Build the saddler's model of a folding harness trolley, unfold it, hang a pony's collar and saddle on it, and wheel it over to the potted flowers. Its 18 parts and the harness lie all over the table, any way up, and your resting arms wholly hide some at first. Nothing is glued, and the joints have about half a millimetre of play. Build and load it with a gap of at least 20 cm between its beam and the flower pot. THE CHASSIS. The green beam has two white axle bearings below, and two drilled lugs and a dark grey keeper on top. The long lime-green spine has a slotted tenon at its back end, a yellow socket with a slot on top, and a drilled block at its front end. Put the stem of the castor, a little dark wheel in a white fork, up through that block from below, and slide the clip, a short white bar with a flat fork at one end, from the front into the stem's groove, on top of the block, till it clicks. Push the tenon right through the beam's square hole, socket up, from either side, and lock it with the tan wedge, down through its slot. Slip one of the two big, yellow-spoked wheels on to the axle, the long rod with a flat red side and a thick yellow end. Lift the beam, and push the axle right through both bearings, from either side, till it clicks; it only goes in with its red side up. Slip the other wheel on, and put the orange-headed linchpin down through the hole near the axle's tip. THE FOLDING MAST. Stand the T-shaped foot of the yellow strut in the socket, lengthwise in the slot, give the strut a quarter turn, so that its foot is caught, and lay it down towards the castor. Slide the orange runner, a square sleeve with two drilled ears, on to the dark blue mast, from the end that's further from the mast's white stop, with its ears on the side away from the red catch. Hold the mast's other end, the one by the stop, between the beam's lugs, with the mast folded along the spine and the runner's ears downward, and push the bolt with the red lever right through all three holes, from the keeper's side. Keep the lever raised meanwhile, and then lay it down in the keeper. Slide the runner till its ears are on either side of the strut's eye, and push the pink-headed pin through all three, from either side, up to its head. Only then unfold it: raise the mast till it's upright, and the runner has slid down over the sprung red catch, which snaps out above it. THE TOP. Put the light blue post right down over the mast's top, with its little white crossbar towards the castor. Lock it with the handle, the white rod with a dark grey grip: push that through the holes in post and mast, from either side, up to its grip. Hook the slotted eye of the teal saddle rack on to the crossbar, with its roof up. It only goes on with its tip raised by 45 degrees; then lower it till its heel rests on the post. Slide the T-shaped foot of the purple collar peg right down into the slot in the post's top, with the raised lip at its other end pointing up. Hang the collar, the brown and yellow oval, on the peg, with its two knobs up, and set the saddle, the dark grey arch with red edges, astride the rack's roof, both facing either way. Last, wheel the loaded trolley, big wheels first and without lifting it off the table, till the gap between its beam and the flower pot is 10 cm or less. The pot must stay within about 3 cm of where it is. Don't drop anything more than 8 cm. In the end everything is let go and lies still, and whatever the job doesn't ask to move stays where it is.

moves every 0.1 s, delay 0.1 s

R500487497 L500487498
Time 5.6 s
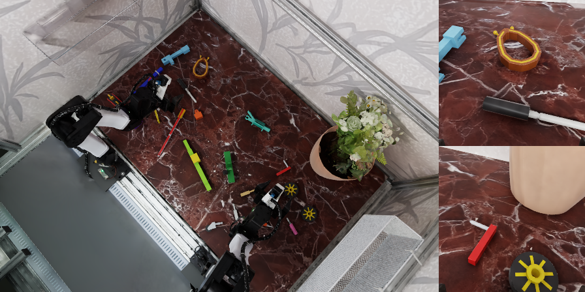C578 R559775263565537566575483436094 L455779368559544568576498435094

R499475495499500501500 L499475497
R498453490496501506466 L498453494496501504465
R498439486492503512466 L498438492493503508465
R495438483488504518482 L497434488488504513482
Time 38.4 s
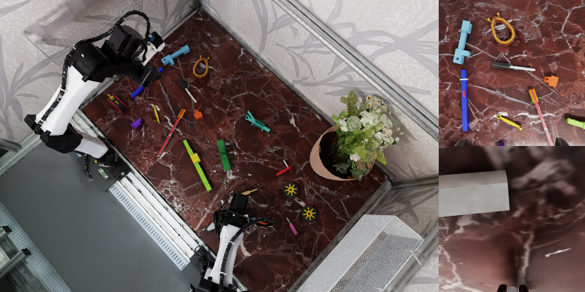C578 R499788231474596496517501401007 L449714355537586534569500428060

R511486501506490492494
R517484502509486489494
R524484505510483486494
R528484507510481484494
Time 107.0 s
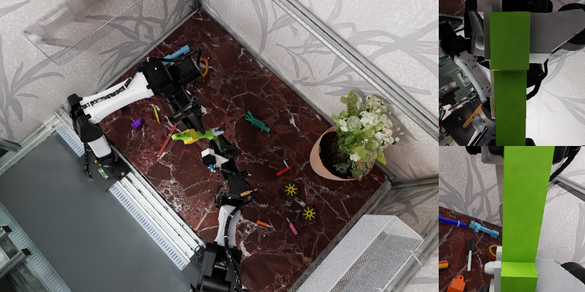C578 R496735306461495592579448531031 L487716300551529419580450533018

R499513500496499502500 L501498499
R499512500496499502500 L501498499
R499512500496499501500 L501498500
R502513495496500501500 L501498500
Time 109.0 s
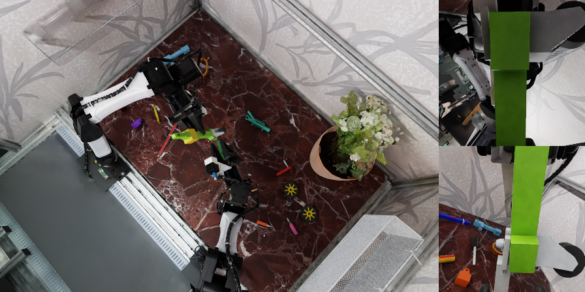C578 R498736300460495591579448532031 L487715299551527418580450533018

R501506500
R501503500
hold
hold
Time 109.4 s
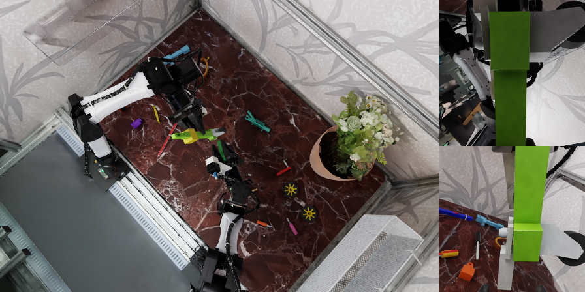C578 R499738300460498592580450533031 L487715299551527418580450533018

hold
hold
L499494508500498500490
L498489516500496500490
R501499497497502501500 L496491530500491500490
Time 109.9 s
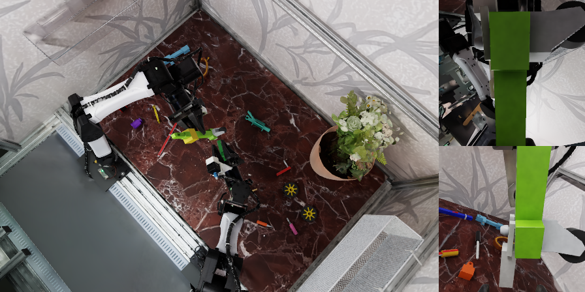C578 R499738300461498592580450533031 L487714300551527419580449533018

R503498495494503502500 L493497540499487501490
R503498494493503503500 L493502533498489502490
R506505492488505504500 L493507526499491502490
R509514491482507506500 L494510521499493502490
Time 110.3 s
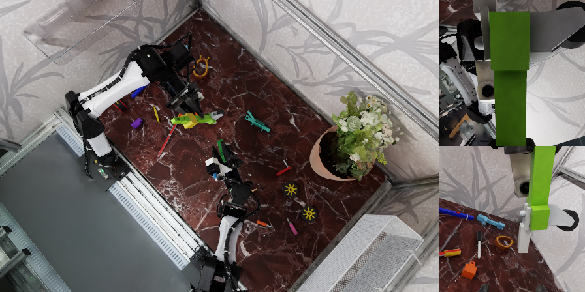C578 R499736298461500592581452534031 L486713312561527425574448542018

R511523489476509508517 L495509514499495501490
R511529488474510508517 L496504508499497501490
R511535488472511508509 L497501502
R512538489471511508500 L497500499
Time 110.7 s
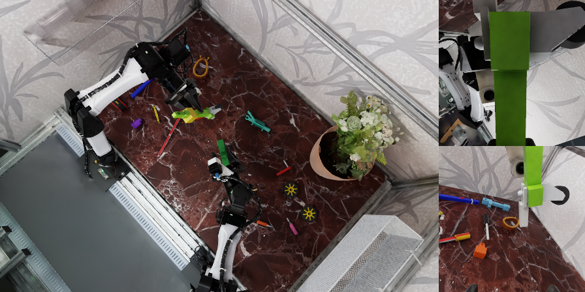C578 R501740294467515593585462536048 L486715316564527428573449546018

R511537489471510507500 L497500499
R510534490472510506500 L497500499
R509533490473510505500 L497500499
R509533489473510504500 L497500499
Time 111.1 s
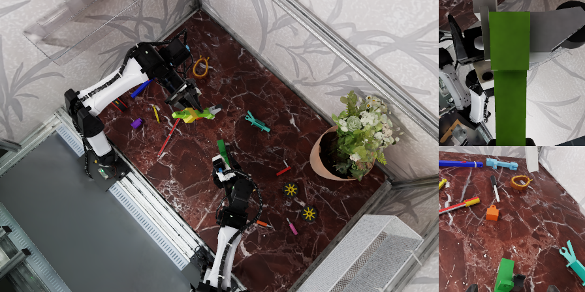C578 R504751290475539589591478536048 L486715316564527428573450546018

R508534489473510503500 L498498500
R508536490472509503500 L498497500
R506538491472509503500 L498496500
R504537492474507503500 L498496499
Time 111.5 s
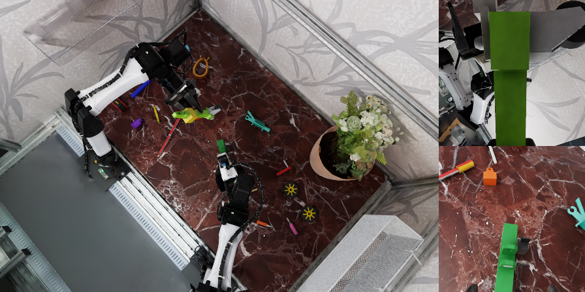C578 R507760287482559579594488531048 L485716317564527428574450546018

R501530493478506502500 L499497499
R500524495481505501500
R499519497484504501500
R498516499486503501500
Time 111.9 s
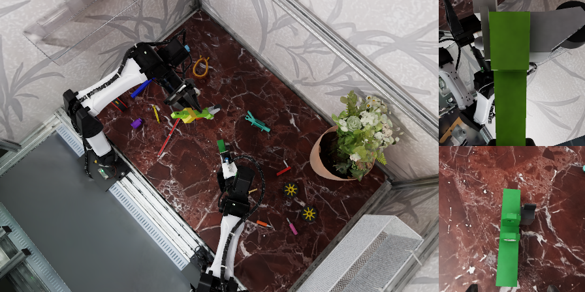C578 R509768284485574566596495527048 L485715316564527428573450546018

R498515499487503501500
R498513500489502500500
R497512501489502500500
R497512502488502500500
